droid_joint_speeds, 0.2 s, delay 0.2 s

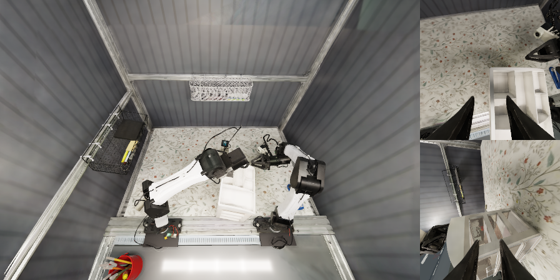R joints -14 108 73 -85 -69 -30, 300 -213 166, 4 95 -31, -3 -31 -95, 31. L joints -69 103 122 -88 -27 -52, 209 -13 304, 53 -14 -83, -21 -98 3, 54. Camera -106 47 894, 63 0 -78, 0 -100 0

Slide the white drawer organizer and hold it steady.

[0.00, 0.00, 0.00, 0.00, 0.00, 0.00, 0.69, 0.00, 0.01, 0.02, -0.01, 0.01, 0.01, 0.45]
